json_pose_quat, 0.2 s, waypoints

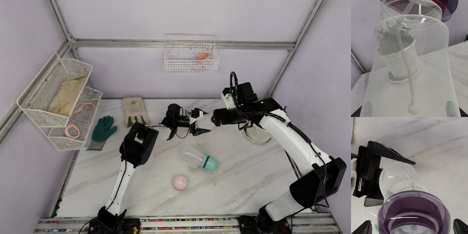R 372 -148 251, 51 25 -82, 25 -96 -14, 87. L 421 -105 159, -8 -100 -1, -95 8 -30, 78. Camera -143 82 870, 65 -3 -76, -2 -100 2
{"right": {"position": [0.372, -0.148, 0.251], "rotation": [0.101, -0.950, -0.100, -0.279], "gripper": 0.087}, "left": {"position": [0.421, -0.105, 0.159], "rotation": [0.436, 0.398, -0.590, 0.552], "gripper": 0.078}}

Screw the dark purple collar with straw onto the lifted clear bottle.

{"right": {"position": [0.381, -0.147, 0.255], "rotation": [0.088, -0.938, -0.089, -0.322], "gripper": 0.084}, "left": {"gripper": 0.037}}
